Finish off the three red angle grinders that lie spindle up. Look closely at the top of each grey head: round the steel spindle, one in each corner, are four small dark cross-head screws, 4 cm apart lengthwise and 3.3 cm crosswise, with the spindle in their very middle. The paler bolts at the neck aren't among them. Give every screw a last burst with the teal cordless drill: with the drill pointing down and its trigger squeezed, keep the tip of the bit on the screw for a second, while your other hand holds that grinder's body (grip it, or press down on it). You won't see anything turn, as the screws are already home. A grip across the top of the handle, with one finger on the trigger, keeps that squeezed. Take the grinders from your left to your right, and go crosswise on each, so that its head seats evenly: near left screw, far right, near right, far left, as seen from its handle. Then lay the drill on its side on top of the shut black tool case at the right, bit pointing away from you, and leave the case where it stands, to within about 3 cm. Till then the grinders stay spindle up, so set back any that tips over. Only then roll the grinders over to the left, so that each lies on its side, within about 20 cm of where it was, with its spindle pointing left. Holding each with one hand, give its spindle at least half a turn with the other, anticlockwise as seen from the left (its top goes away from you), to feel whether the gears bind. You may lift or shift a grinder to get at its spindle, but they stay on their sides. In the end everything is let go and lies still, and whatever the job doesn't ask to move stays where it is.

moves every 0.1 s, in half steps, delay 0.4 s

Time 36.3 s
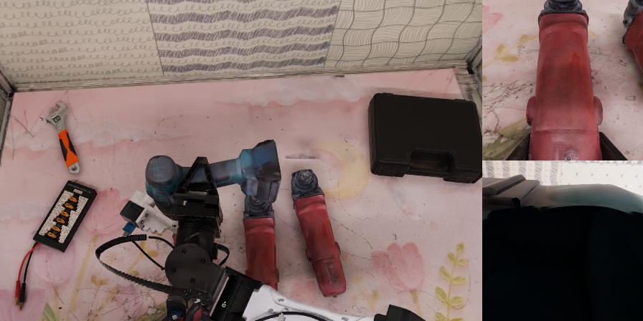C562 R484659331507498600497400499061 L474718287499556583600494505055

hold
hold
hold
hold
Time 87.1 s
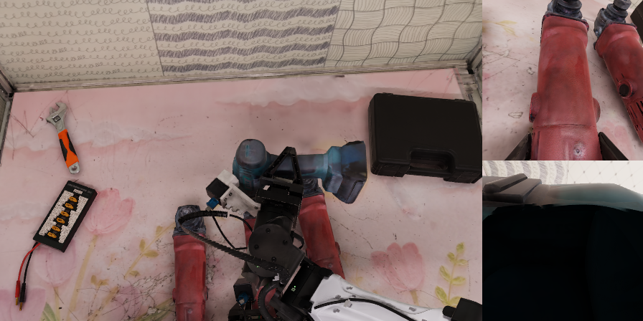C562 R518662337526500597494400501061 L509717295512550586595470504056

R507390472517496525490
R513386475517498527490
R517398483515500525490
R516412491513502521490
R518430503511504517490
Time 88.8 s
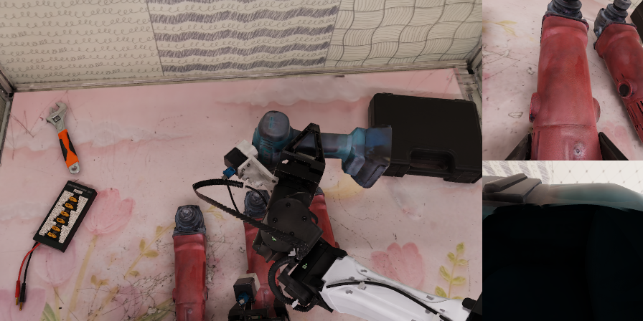C562 R527655343535497594499400497061 L509717295512550586595470504056

R500496502
R500492500
R498494500502498502490
R500496498
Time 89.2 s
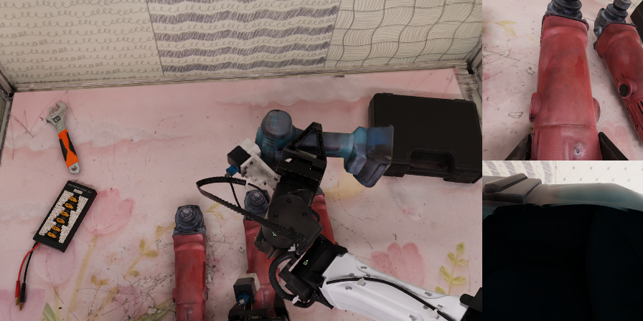C562 R528656344536498593498400498061 L509717295512550586595470504056

R500498498
R500500498
R500500498500498502490
R500500498
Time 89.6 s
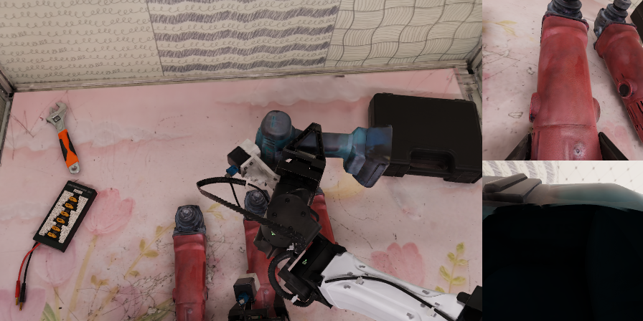C562 R528657345537498593497400499061 L509717295512550586595470504056

hold
hold
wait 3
R500496498
R500494498
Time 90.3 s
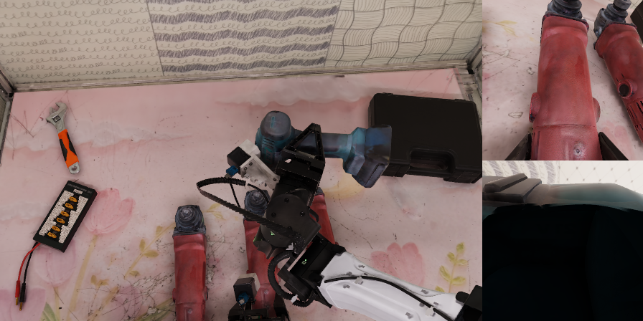C562 R528658345537498593497400499061 L509717295512550586595470504056

R500492498
R502492498
R502492498
R502492498
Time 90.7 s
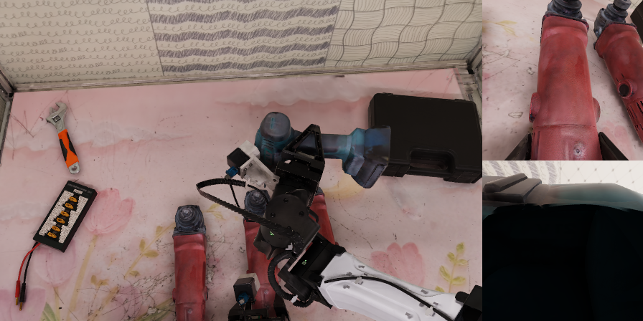C562 R528658345536498593497400499061 L509717295512550586595470504056

R502492498
R502492498
R502494496
R502496496
R502500496500500500490
R500502496
R500502498500500500490
R498504500
R496506500500500498490
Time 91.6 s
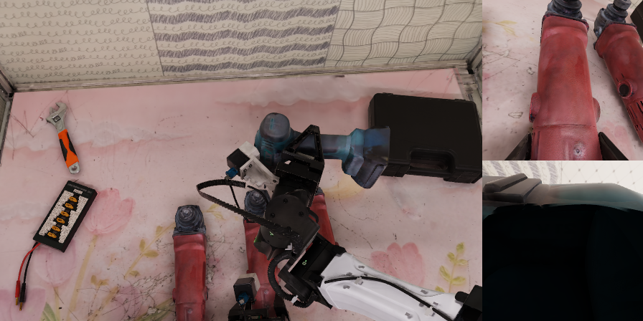C562 R528659345536499593497400500061 L509717295512550586595470504056

R496508502
R496510502
R494512502
R494516504498500496490
R494520504
R494524504496500494490
R494530504494500494490
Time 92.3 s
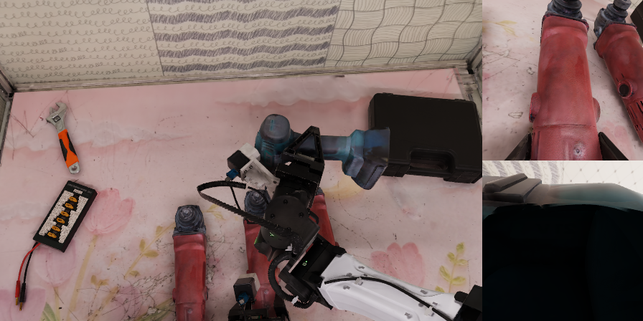C562 R528660345536499593496400500061 L509717295512550586595470504056

R494532502494500492490
R494534504494500492490
R494534504494500492490
R494532504494500492490
R492530504496500494490
R492526504496500494490
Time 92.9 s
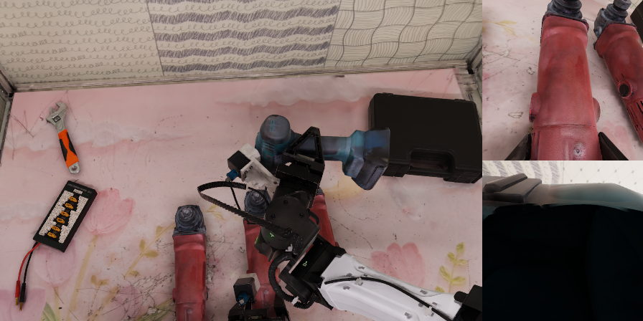C562 R528660344536499593496400500061 L509717295512550586595470504056

R492524504496500494490
R492522506
R492518506498500496490
R492514506
